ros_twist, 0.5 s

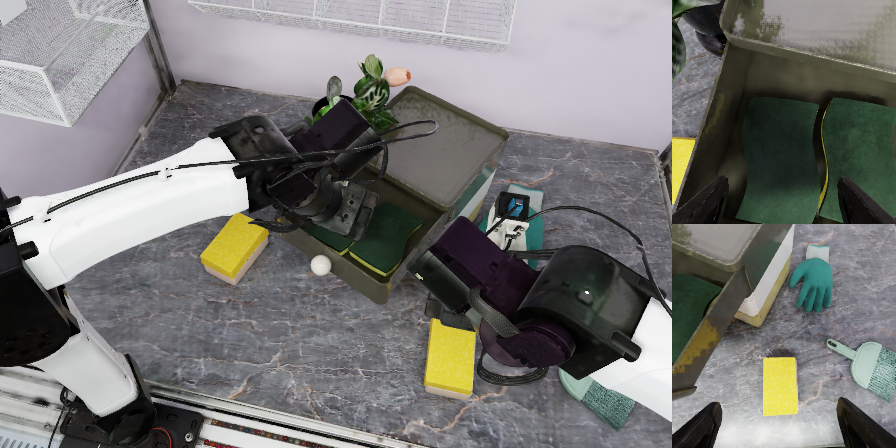R 195 -140 245, 63 -2 -77, -2 -100 1, 80. L 303 62 214, 52 -14 -84, -24 -97 1, 73. Camera -114 -21 765, 57 12 -81, 21 -98 1

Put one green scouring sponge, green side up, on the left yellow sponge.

right_twist: {linear: {x: 0.000, y: 0.000, z: 0.000}, angular: {x: 0.00, y: 0.00, z: 0.00}}
right_gripper: {position: 0.080}
left_twist: {linear: {x: 0.000, y: 0.002, z: -0.002}, angular: {x: -0.01, y: -0.01, z: 0.00}}
left_gripper: {position: 0.074}
